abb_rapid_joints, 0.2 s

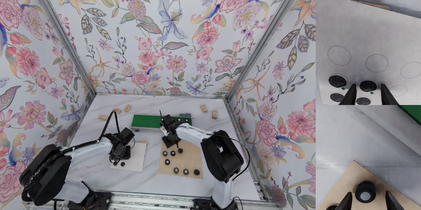R joints 34 113 73 -40 1 0, 321 -82 23, 14 11 -98, 56 -83 -1, 48. L joints -32 89 44 -41 -3 -41, 218 186 22, 9 1 -100, 18 -98 0, 37. Camera -44 -36 809, 65 4 -76, 6 -100 -1
T_ROB_R: MoveAbsJ [34.5,112.6,72.5,-40.0,0.8,0.4], vmax, fine, tool0;
T_ROB_R: g_MoveTo 48.2;
T_ROB_L: MoveAbsJ [-31.7,89.0,44.0,-41.0,-3.0,-41.1], vmax, fine, tool0;
T_ROB_L: g_MoveTo 36.8;

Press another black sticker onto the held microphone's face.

T_ROB_R: MoveAbsJ [34.9,113.0,72.2,-39.2,0.8,0.0], vmax, fine, tool0;
T_ROB_R: g_MoveTo 48.3;
T_ROB_L: MoveAbsJ [-31.6,89.4,43.8,-40.4,-3.0,-41.3], vmax, fine, tool0;
